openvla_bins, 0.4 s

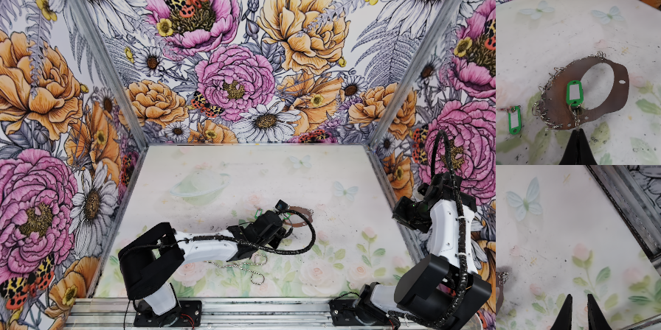R 489 174 792, 0 35 94, 79 58 -21, 15. L 107 211 853, 52 -5 85, 76 48 -43, 2. Camera 886, 0 -65 -76

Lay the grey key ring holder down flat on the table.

126 152 96 97 118 107 45 124 142 138 125 126 129 0
